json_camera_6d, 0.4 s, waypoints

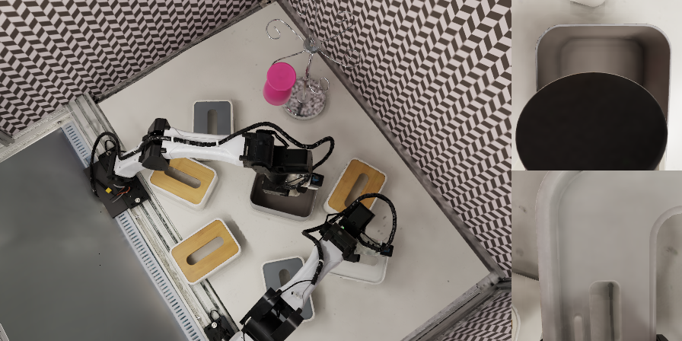R 273 201 1275, 41 23 88, -23 96 -14, 52. L 82 34 1248, 29 33 90, -25 93 -26, 56. Camera 1380, 0 -26 -96
{"right": {"position": [0.273, 0.201, 1.275], "rotation": [0.881, 0.146, -0.450, -0.232, 0.962, -0.143], "gripper": 0.052}, "left": {"position": [0.082, 0.034, 1.248], "rotation": [0.922, 0.154, -0.356, -0.255, 0.933, -0.256], "gripper": 0.056}}

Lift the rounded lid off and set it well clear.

{"right": {"position": [0.277, 0.215, 1.285], "rotation": [0.889, 0.123, -0.441, -0.242, 0.944, -0.225], "gripper": 0.049}, "left": {"position": [0.076, 0.041, 1.258], "rotation": [0.947, 0.183, -0.263, -0.247, 0.941, -0.231], "gripper": 0.017}}
